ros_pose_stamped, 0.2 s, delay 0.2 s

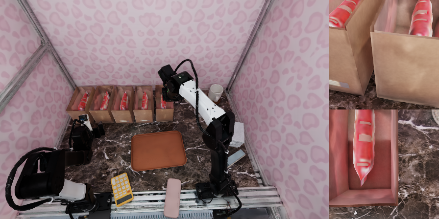R 432 -125 238, 46 -2 -89, -4 -100 1, 20. L 380 330 112, 93 10 -36, 11 -99 1, 94. Camera -137 -26 881, 61 -7 -79, -10 -100 1
right_pose: {position: {x: 0.4317, y: -0.1247, z: 0.2380}, orientation: {x: 0.972, y: -0.016, z: 0.236, w: 0.007}}
right_gripper: {position: 0.0203}
left_pose: {position: {x: 0.3797, y: 0.3297, z: 0.1124}, orientation: {x: -0.822, y: -0.050, z: -0.567, w: 0.028}}
left_gripper: {position: 0.0943}

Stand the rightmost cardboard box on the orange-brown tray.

right_pose: {position: {x: 0.5159, y: -0.1414, z: 0.1906}, orientation: {x: 0.971, y: -0.013, z: 0.240, w: -0.001}}
right_gripper: {position: 0.0199}
left_pose: {position: {x: 0.3797, y: 0.3297, z: 0.1125}, orientation: {x: -0.822, y: -0.050, z: -0.567, w: 0.028}}
left_gripper: {position: 0.0944}
